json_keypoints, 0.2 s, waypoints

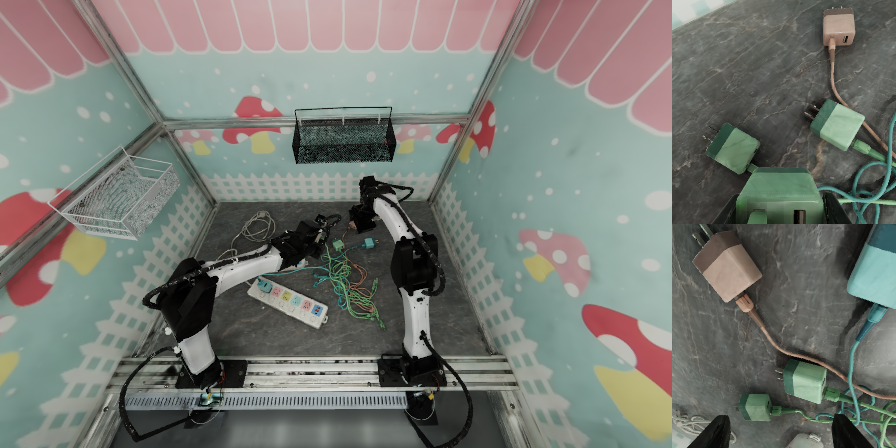R 486 -157 118, 23 29 -93, -87 -37 -33, 57. L 417 -3 110, 68 -25 -69, -46 -88 -13, 40. Camera -58 -76 795, 63 0 -77, -1 -100 0
{"right": {"points": [458.6, -191.9, 230.0, 519.2, -142.9, 131.0, 452.4, -170.9, 105.9]}, "left": {"points": [334.9, 26.9, 192.0, 403.1, -29.9, 105.8, 430.5, 23.1, 113.5]}}

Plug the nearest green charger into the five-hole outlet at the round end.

{"right": {"points": [460.1, -197.9, 212.7, 512.6, -188.7, 98.4, 438.4, -209.6, 89.0]}, "left": {"points": [305.4, 56.7, 217.2, 367.9, 42.5, 115.2, 369.3, 62.5, 115.3]}}
